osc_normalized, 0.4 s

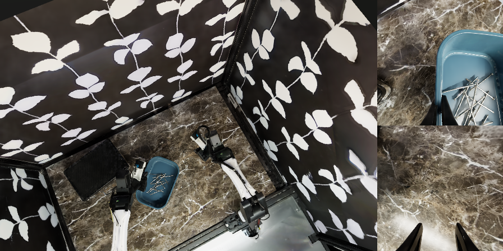R 418 -273 134, 45 32 -83, 31 -93 -19, 41. L 436 28 152, 28 -58 -77, -77 -62 18, 7. Camera 266 -115 1415, 22 -13 -97, -49 -87 1

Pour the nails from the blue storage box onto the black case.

[0.000, 0.000, 0.000, 0.000, 0.000, 0.000, 0.12, -0.001, -0.003, 0.007, 0.000, 0.000, 0.000, 1.00]
